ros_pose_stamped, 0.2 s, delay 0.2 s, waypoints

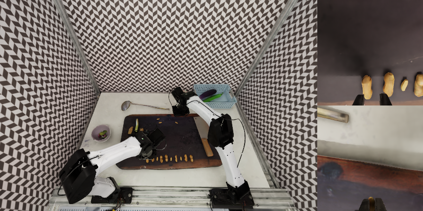R 471 -62 73, 25 4 -97, 18 -98 0, 9. L 184 133 85, 17 0 -98, 4 -100 1, 18. Camera -101 74 865, 63 0 -77, 1 -100 1
right_pose: {position: {x: 0.4708, y: -0.0617, z: 0.0730}, orientation: {x: -0.988, y: -0.091, z: -0.126, w: 0.011}}
right_gripper: {position: 0.0086}
left_pose: {position: {x: 0.1843, y: 0.1327, z: 0.0846}, orientation: {x: 0.996, y: 0.020, z: 0.087, w: 0.002}}
left_gripper: {position: 0.0182}

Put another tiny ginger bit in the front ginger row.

right_pose: {position: {x: 0.4110, y: -0.0824, z: 0.0930}, orientation: {x: -0.988, y: -0.094, z: -0.119, w: 0.013}}
right_gripper: {position: 0.0000}
left_pose: {position: {x: 0.1994, y: 0.1279, z: 0.0896}, orientation: {x: 0.996, y: -0.039, z: 0.081, w: 0.002}}
left_gripper: {position: 0.0288}
